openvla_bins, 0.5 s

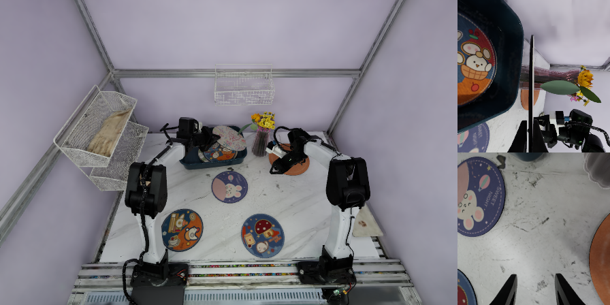R 217 83 964, -48 50 72, 65 -35 67, 39. L -51 -68 941, 72 -13 69, 43 -69 -58, 3. Camera 877, 0 -64 -77

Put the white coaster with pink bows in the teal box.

128 128 128 128 128 128 104 102 102 151 129 141 143 0
